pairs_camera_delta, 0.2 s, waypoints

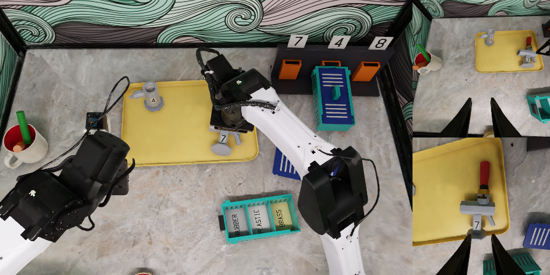R 61 -33 896, -1 21 98, 99 14 -2, 35. L -193 54 707, -2 -20 98, 100 -1 2, 35. Camera 901, 0 -43 -90

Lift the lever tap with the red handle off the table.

R: position x=-4 y=+19 z=+17 rotation rx=-4.0 ry=+2.9 rz=+0.3 grip=-1 | L: position x=+0 y=+0 z=-1 rotation rx=+0.3 ry=-0.4 rz=+0.3 grip=+1
